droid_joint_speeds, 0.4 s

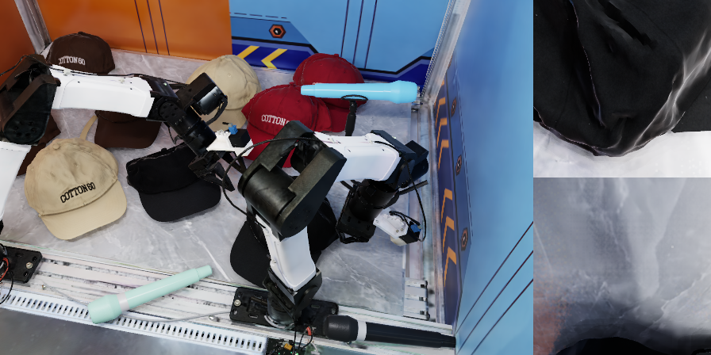R joints -40 81 48 -60 -13 61, 180 -407 65, 11 20 -97, -98 19 -8, 46. L joints -49 126 97 -32 39 47, 255 -154 84, -23 -69 -69, -96 29 2, 53. Camera -423 -351 881, 65 12 -75, 19 -98 0

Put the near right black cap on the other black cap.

[0.03, 0.12, -0.19, 0.32, 0.00, 0.03, 0.51, -0.05, 0.24, -0.01, 0.26, -0.02, -0.07, 0.41]
